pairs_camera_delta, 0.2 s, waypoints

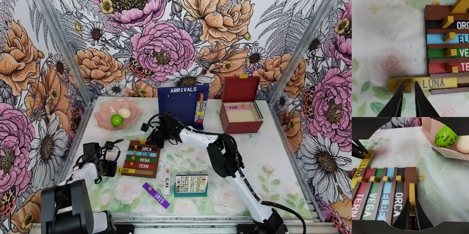R -145 128 1009, -79 34 51, 9 -76 65, 10. L -301 237 914, 10 22 97, 99 10 -12, 19. Camera 887, 2 -65 -76

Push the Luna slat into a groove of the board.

R: position x=+2 y=-1 z=+2 rotation rx=-0.2 ry=+1.2 rz=+0.9 grip=-10 | L: position x=+23 y=+8 z=+0 rotation rx=-0.2 ry=-3.4 rz=-2.5 grip=-1
